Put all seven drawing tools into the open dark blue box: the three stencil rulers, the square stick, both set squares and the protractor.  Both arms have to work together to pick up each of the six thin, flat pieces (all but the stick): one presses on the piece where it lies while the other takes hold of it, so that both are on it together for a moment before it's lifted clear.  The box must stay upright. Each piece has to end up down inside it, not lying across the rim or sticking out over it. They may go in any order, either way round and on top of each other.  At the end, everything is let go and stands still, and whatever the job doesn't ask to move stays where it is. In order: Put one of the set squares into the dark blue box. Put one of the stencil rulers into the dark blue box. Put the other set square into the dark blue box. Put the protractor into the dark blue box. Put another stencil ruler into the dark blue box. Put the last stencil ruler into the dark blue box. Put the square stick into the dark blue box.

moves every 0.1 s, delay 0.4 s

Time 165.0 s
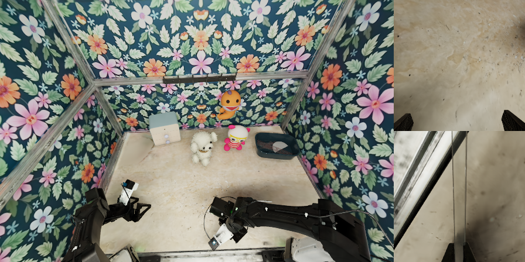C546 R531702290492599491438502579009 L437685314557566548581462456091

R534482527502504498491
R531481529504503499491
R529480531505503500491
R529483532504503500491
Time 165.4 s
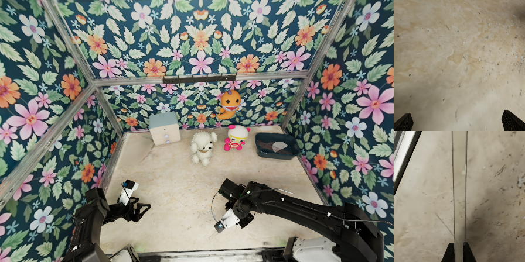C546 R537691301489599495444498583009 L437685314557566548581462456091

R529485532504503500491
R529488532503503500491
R528490532503503500491
R527490533503503500491
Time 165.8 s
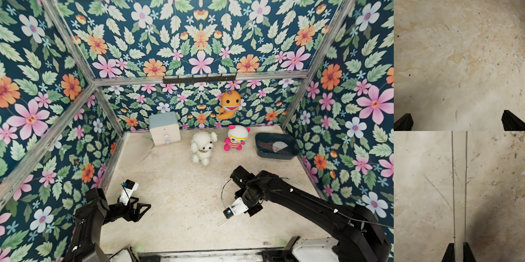C546 R548689311491600498452497588009 L437685314557566548581462456091

R527488534504503500491
R518489524504501501491
R517489525504502501491
R519489528505503501491
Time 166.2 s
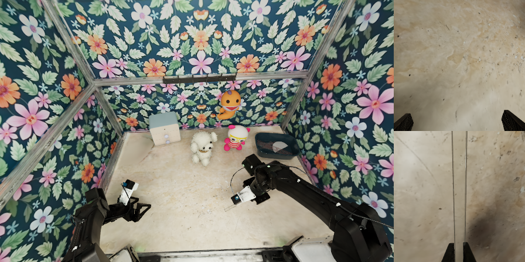C546 R557687322491600502459495591009 L437685314557566548581462456091

R524488537506505501491
R518490529505503501491
R517490529506502502491
R519490531506503502491
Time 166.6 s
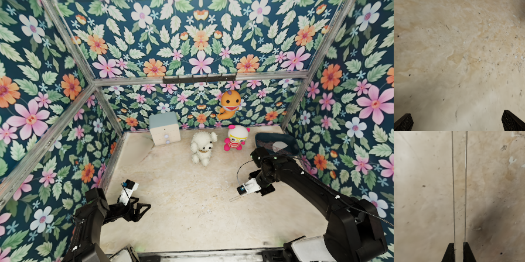C546 R564685331491599505464492593009 L437685314557566548581462456091

R525489537507505502491
R518490530506503502491
R517490529506503502491
R519489531505503503491
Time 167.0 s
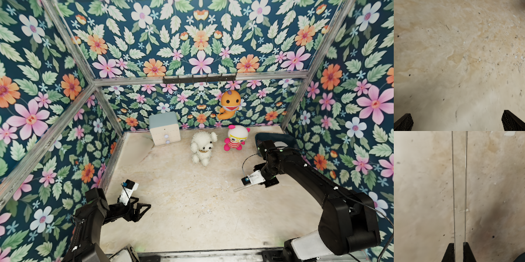C546 R571684340491599509469489594009 L437685314557566548581462456091

R525489537506505503491
R519490529505504503491
R517491527504503503491
R518491529504503504491
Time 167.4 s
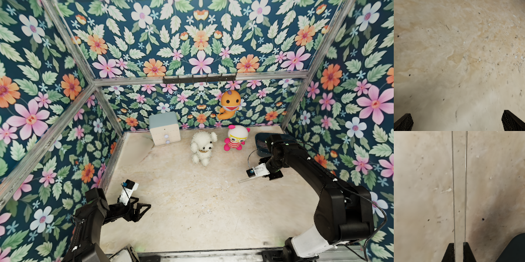C546 R578683349492599513475485596009 L437685314557566548581462456092

R524490535505505504491
R518492524504504503491
R518492523503504504491
R520492525502505504491
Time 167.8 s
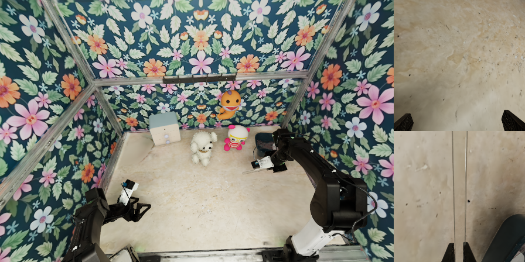C546 R586682358492598517481482596009 L437685314557566548581462456092

R523492529502505505491
R527494529503506504491
R525494529503506505491
R524493531504506505491
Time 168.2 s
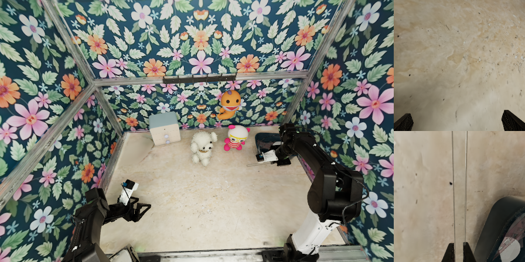C546 R593682367492598520487479597009 L437685314557566548581462456092

R515493523503504504491
R516494522503504505491
R518494524503505505491
R522494530504506505491
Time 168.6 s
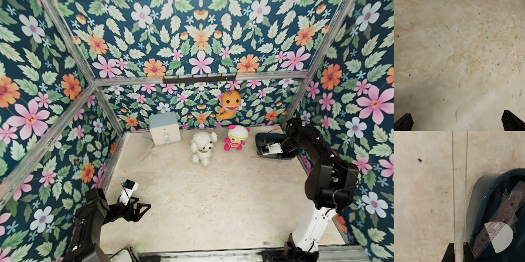C546 R603681378492597523495476597009 L437685314557566548581462456092

R518496522503506505491
R513498517502505505491
R509498514501504505491
R509497516502504505491
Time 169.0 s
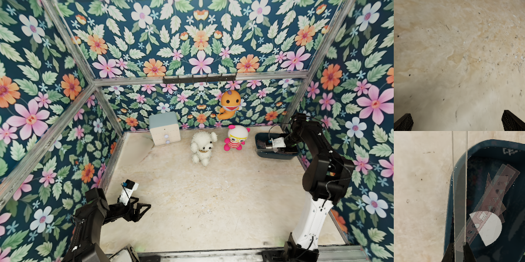C546 R610681387492596527500473596009 L437685314557566548581462456092

R509498514502504505491
R507498510502504505491
R505498508501503504491
R504497508501503504491
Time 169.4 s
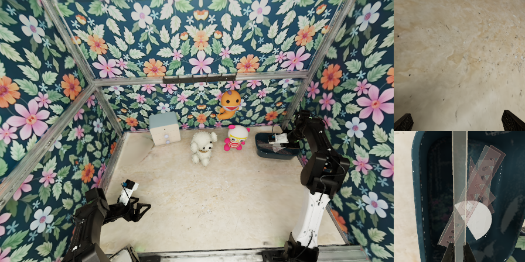C546 R615681393492595529504471596009 L437685314557566548581462456092

R504497509502503504491
R504498507502503504491
R504499506501503504491
R503498505501502504491
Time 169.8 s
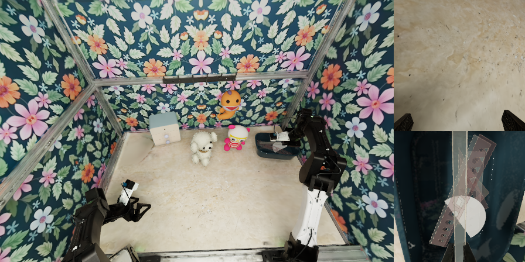C546 R618682397492595530507470595009 L437685314557566548581462456092

R501497504501502504491
R498498500501501504491
R498497501501501503491
R498497501501501503491
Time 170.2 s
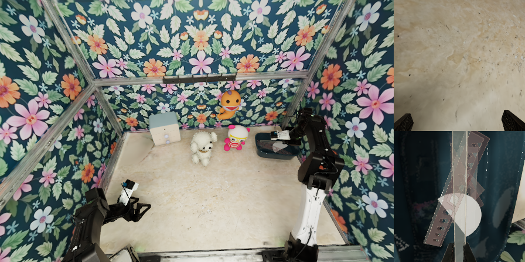C546 R620682399492595531509469595009 L437685314557566548581462456092

R498497501501501503491
R499497501501501503491
R500497502
R500498501
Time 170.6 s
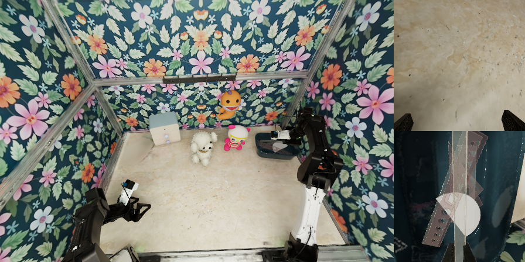C546 R620682399492595531509470595009 L437685314557566548581462456092

hold
R499503499
R499503499
R500503500
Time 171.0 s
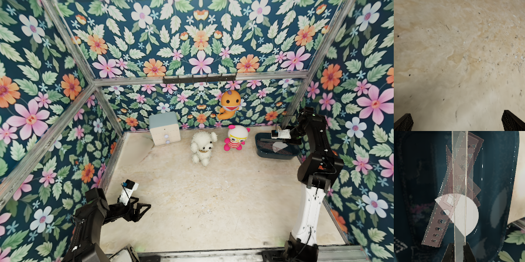C546 R620681400490594532511469594009 L437685314557566548581462456092

R499503500
R499502500
hold
hold
hold
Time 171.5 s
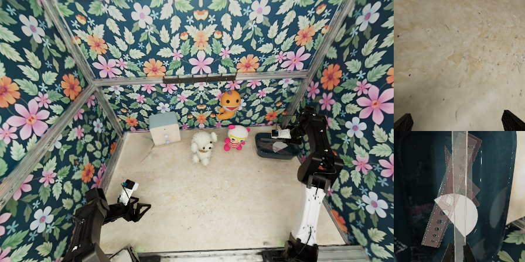C546 R620681400489594532511469594009 L437685314557566548581462456092

hold
R500512501
R501522501
R501523500
R502511504504500498491
R503500509508500497491
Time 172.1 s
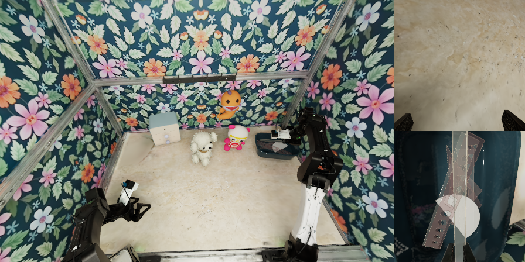C546 R620682400489594531511470595009 L437685314557566548581462456092

R503497508508500497491
R503492507508500497491
R503486508508500497491
R503481508508500497491
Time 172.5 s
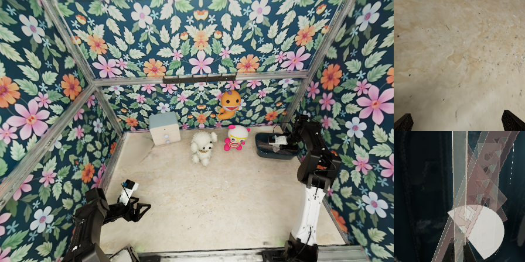C546 R619695398487596526512476596009 L437685314557566548581462456092

R503482507507500497491
R502484505506500497491
R502487503505500498491
R502488503505500498491
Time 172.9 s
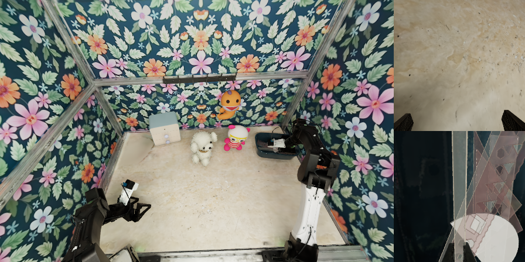C546 R619700398487596527512475596009 L437685314557566548581462456092

R501489503505500498491
R501489503505500498514
R501489503504500498513
R502489503504500498511
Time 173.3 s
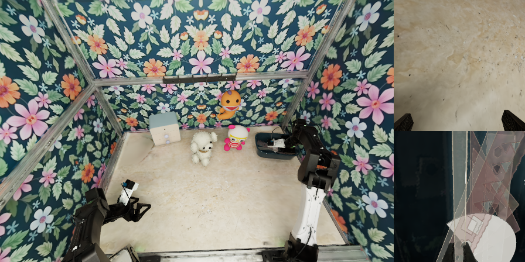C546 R620701399488595528512473596009 L437685314557566548581462456092

R501487502503500498500
R501487502503500498500
R501488501503500499500
R501488501503500499500
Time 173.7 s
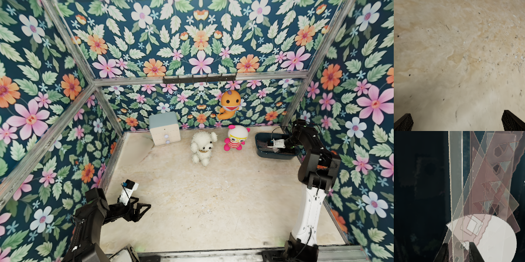C546 R620701399488595529511472595021 L437685314557566548581462456092

R501488501
R501490502
R501494501
hold
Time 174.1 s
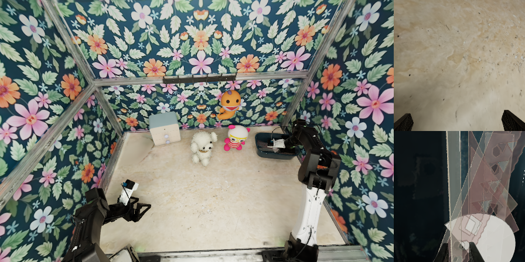C546 R620701399489595530511471595021 L437685314557566548581462456092

R500502499
R500502499
R500502499
hold
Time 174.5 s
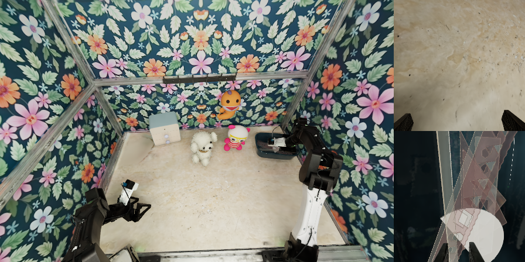C546 R620698400489594533511468594021 L437685314557566548581462456092

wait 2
R500481500502500499500
R500460499504500498500
R499445496505500498500
R498435494506500498500
R495436485506500498517
R492445476503500499517
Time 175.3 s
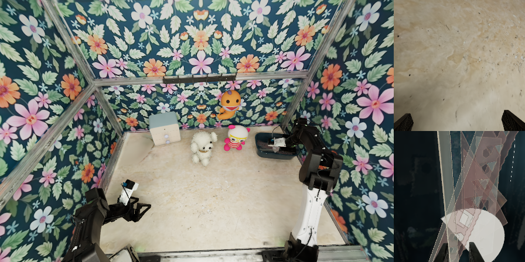C546 R620697399489594532511469594021 L437685314557566548581462456092

R490459465502500499535
R489471460501500500527
R491488464499500501540
R495495478499500500528
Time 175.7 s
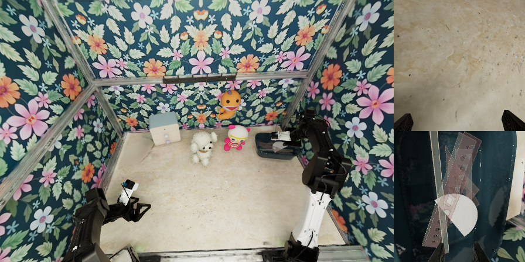C546 R619678397492592539510462592033 L437685314557566548581462456092

R498502488499500500515
R498506491
R498504492499499500500
R499500493500500500500
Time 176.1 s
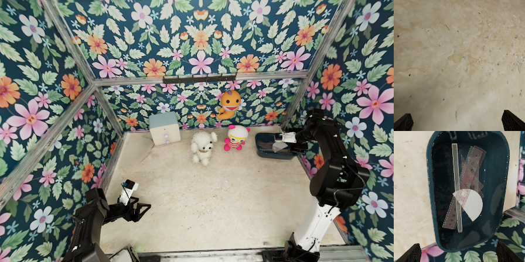C546 R616668384492591540511461591083 L437685314557566548581462456092

R500497494
R499498493500500500500
R500499495
R500500497
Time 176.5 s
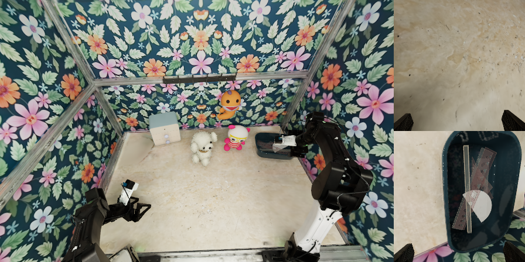C546 R615670380491592537511464592091 L437685314557566548581462456092

hold
hold
R501499501
R502498501
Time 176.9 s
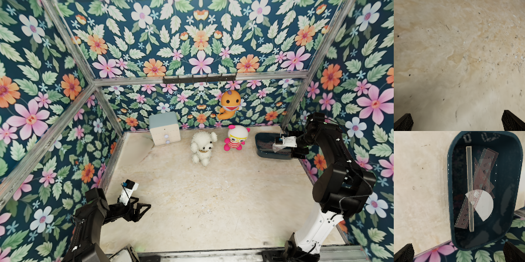C546 R614669378491592537512464592091 L437685314557566548581462456092

R502498501
R501498501
hold
R500499501
hold
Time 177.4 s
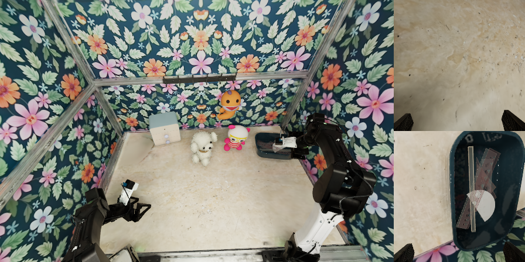C546 R614670378491593537512464593091 L437685314557566548581462456092

hold
hold
hold
hold
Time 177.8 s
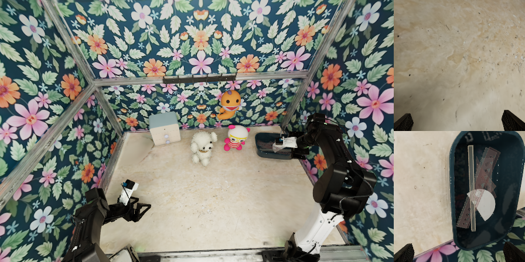C546 R615670378491593537512464593091 L437685314557566548581462456092

hold
hold
hold
hold
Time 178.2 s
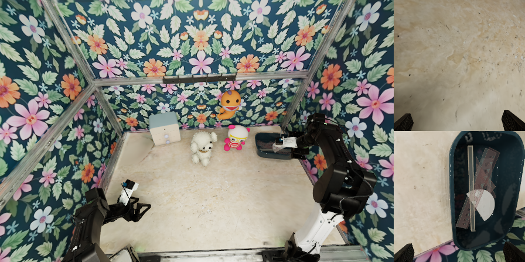C546 R615670378491592537512464593091 L437685314557566548581462456092

hold
hold
hold
hold
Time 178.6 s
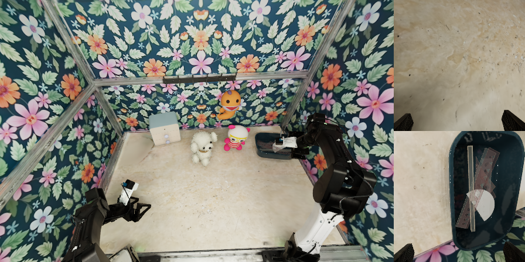C546 R615670378491592537512464593091 L437685314557566548581462456092

done
